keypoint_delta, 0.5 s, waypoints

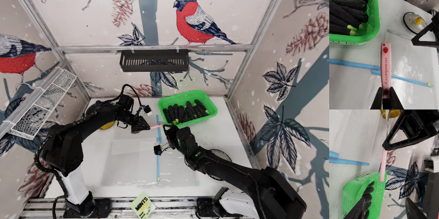R 4 613 370, -52 36 78, -25 -93 26, 55. L -100 643 409, 75 66 -3, 22 -29 -93, 12. Camera 795, -1 77 64, 100 1 0

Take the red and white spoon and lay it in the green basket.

R496491503495489506499487500 L508486503503493495510488483
